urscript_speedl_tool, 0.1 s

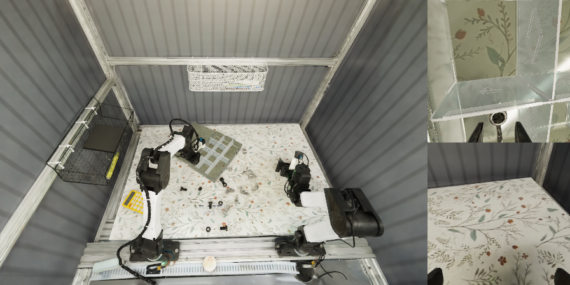R 396 762 499, 18 29 94, 98 1 -19, 94. L -99 839 546, 28 96 8, 77 -18 -61, 27. Camera 880, 0 77 63, 100 0 0

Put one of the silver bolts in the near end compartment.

speedl(in_tool([0.000, 0.000, 0.000, 0.00, 0.00, 0.00]), a=5) # right
rq_move(0) # right
speedl(in_tool([0.011, 0.012, -0.132, 0.00, 0.00, 0.00]), a=5) # left
rq_move(183) # left
